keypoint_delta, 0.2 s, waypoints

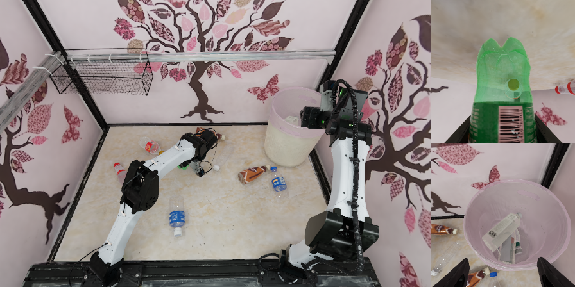R 339 506 548, -3 52 85, 100 5 0, 74. L -165 786 576, -52 71 48, -66 2 -75, 57. Camera 887, 0 77 63, 100 1 0

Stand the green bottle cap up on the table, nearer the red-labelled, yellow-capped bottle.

R500500500495500500504500500 L494511499501495505482500486
